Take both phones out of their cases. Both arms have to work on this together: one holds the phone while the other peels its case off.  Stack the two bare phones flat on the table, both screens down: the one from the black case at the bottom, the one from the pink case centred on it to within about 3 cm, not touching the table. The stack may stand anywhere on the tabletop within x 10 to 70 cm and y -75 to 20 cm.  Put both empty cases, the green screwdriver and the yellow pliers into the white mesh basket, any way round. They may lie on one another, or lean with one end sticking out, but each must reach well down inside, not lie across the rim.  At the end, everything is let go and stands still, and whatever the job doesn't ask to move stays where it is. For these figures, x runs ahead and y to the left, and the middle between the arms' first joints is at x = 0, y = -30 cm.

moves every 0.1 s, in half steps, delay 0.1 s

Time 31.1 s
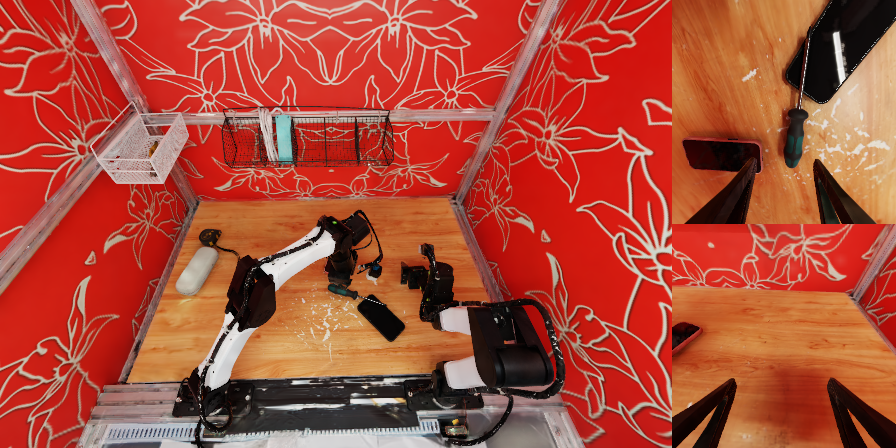C550 R567696378495541591600497507094 L509696360517598500473505404058

L492512486493500506500
L493504489494500504500
L495502492
L498502495
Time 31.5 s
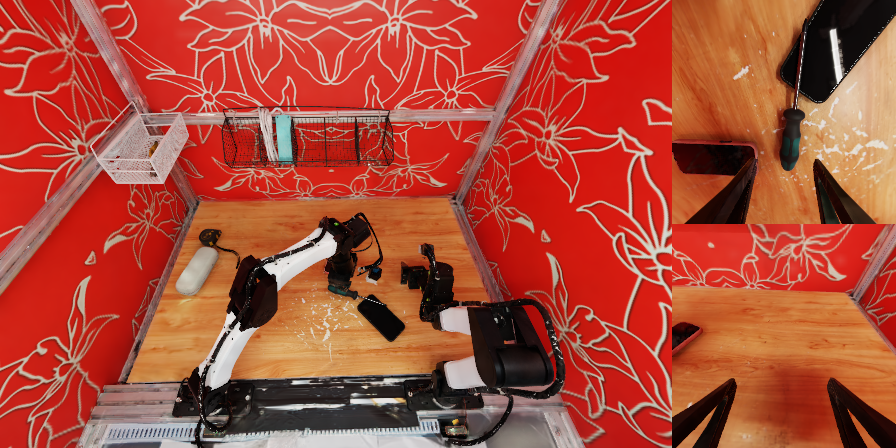C550 R567696378495541591600497507094 L508698358515599497472501404058

L501498498
L502496501
L504494501
L504496501
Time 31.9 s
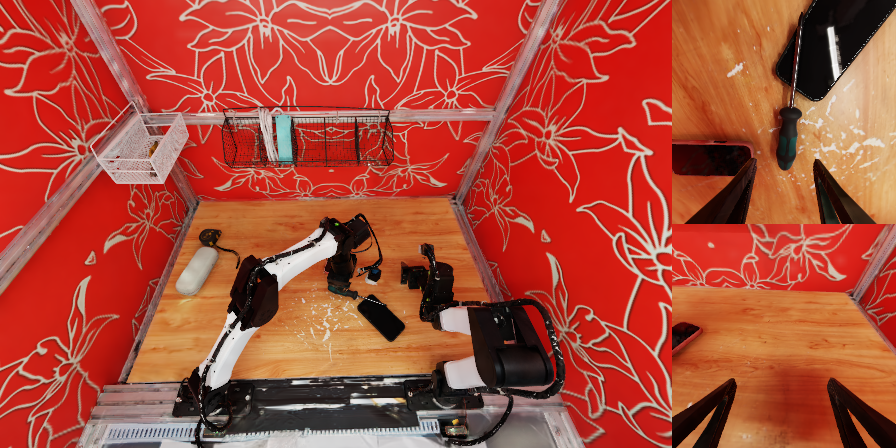C550 R567696378495541591600497507094 L507699358513599496472500404058

L504496501
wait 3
L512520492500504500500
L521540484500510500500
L527556480500512500500
